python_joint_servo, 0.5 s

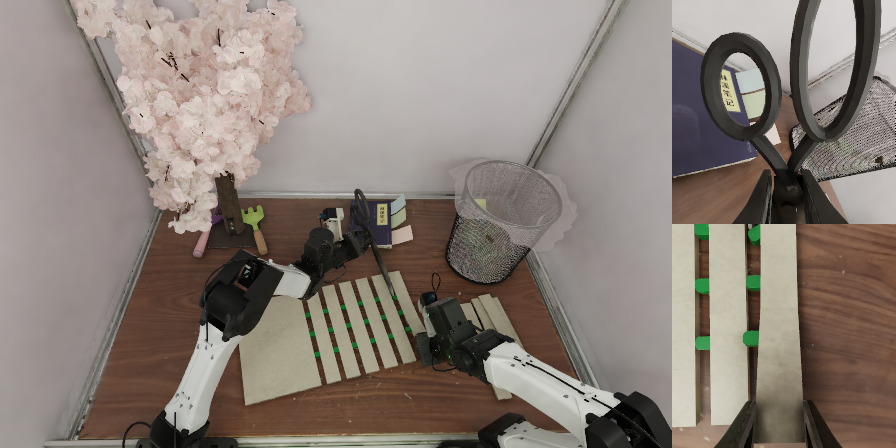R joints 27 65 27 -24 7 12, 231 -207 42, 46 11 -88, 23 -97 0, 32. L joints -33 136 81 48 16 -54, 507 -76 102, 65 -75 -12, -36 -44 82, 22. Camera -148 24 888, 66 -1 -75, 0 -100 2
right.servo_j([0.468, 1.137, 0.476, -0.422, 0.122, 0.217])
right.gripper.move(0.032)
left.servo_j([-0.582, 2.369, 1.405, 0.844, 0.285, -0.941])
left.gripper.move(0.022)

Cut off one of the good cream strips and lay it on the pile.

right.servo_j([0.465, 1.131, 0.477, -0.420, 0.114, 0.209])
right.gripper.move(0.000)
left.servo_j([-0.628, 2.365, 1.403, 0.835, 0.401, -0.920])
left.gripper.move(0.000)
